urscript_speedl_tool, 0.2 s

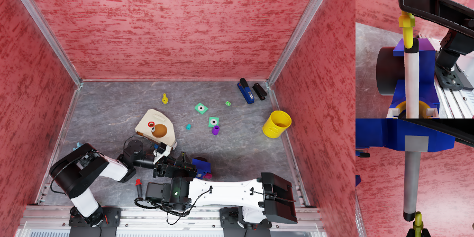R 15 711 275, 10 34 94, -97 -18 17, 4. L -8 800 259, 98 11 -16, -12 -31 -94, 36. Camera 924, -1 85 52, 100 1 0

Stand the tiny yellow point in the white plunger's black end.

speedl(in_tool([-0.003, -0.005, 0.000, 0.00, 0.00, 0.00]), a=5) # right
rq_move(255) # right
speedl(in_tool([0.002, 0.001, 0.000, 0.00, 0.00, 0.00]), a=5) # left
rq_move(255) # left
